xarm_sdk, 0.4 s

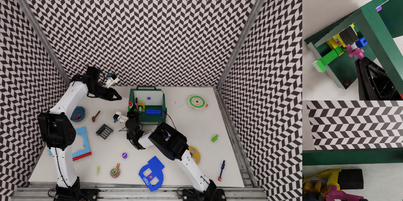R 449 47 128, 100 -1 2, -2 -2 100, 10. L 457 133 207, 19 -70 -69, -54 -66 52, 20. Camera -109 -52 870, 64 0 -77, 0 -100 0
right.set_servo_cartesian([449.3, 47.4, 127.9, 88.9, -1.3, 89.3])
right.set_gripper_position(91)
left.set_servo_cartesian([457.5, 132.8, 206.8, 143.1, -30.1, -18.4])
left.set_gripper_position(181)

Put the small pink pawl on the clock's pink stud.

right.set_servo_cartesian([448.8, 46.9, 120.3, 89.8, -0.3, 89.3])
right.set_gripper_position(0)
left.set_servo_cartesian([457.4, 132.7, 206.9, 143.1, -30.1, -18.4])
left.set_gripper_position(178)
